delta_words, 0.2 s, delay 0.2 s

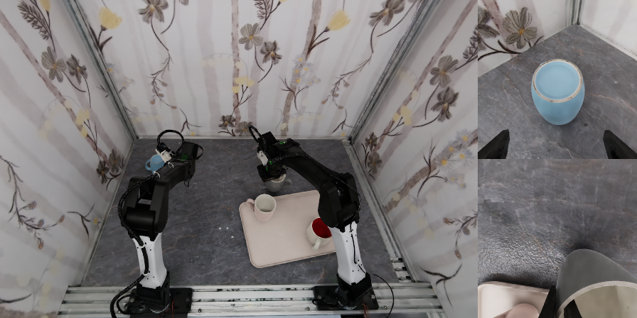R 137 812 565, -8 98 20, 93 1 36, 8. L -289 802 606, -64 59 49, 63 3 78, 93. Camera 900, 2 77 64, 100 -2 0

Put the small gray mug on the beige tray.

R right 35 up 52 near 24 tipaway 2 cw 7 close 8 L left 35 down 27 away 32 tipaway 1 cw 1 open 1
